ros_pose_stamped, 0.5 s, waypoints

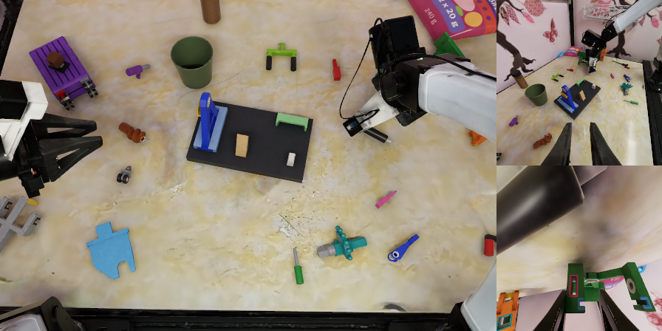R 440 -279 50, 47 -37 -80, 82 53 23, 40. L 251 230 237, 44 -85 -28, -89 -46 0, 22. Camera -2 12 712, 41 1 -91, 1 -100 -1
right_pose: {position: {x: 0.4405, y: -0.2790, z: 0.0503}, orientation: {x: 0.482, y: 0.818, z: -0.045, w: 0.312}}
right_gripper: {position: 0.0395}
left_pose: {position: {x: 0.2512, y: 0.2301, z: 0.2371}, orientation: {x: 0.685, y: -0.417, z: 0.511, w: 0.311}}
left_gripper: {position: 0.0225}

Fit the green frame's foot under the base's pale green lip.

right_pose: {position: {x: 0.4352, y: -0.2830, z: 0.0400}, orientation: {x: 0.485, y: 0.820, z: -0.050, w: 0.299}}
left_pose: {position: {x: 0.2514, y: 0.2302, z: 0.2371}, orientation: {x: 0.684, y: -0.417, z: 0.511, w: 0.310}}
left_gripper: {position: 0.0222}
